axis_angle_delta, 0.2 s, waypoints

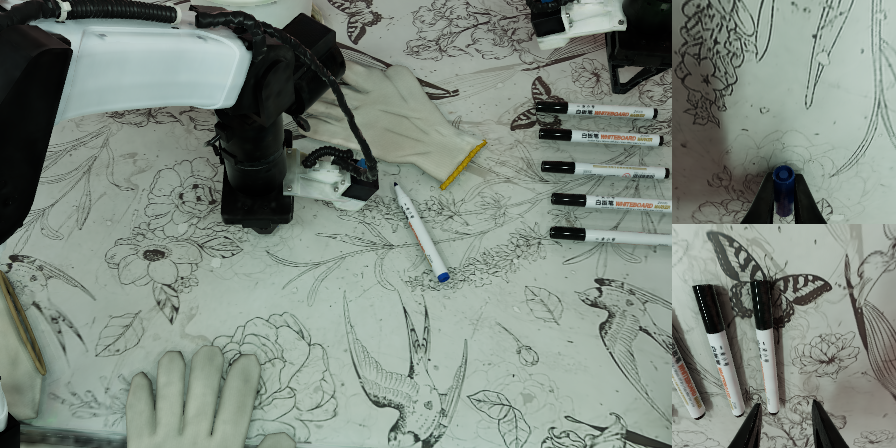R 489 -277 59, 3 0 -100, 100 -5 3, 35. L 297 101 13, 0 0 -100, -100 -9 0, 13. Camera -108 -5 703, 51 4 -86, 7 -100 0

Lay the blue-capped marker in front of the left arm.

right position: -3.1 3.0 1.0; rotation: 0.01 0.24 -0.97 10.2; gripper: 2.7
left position: -0.3 0.0 1.9; rotation: -0.28 0.07 0.96 1.1; gripper: 0.0
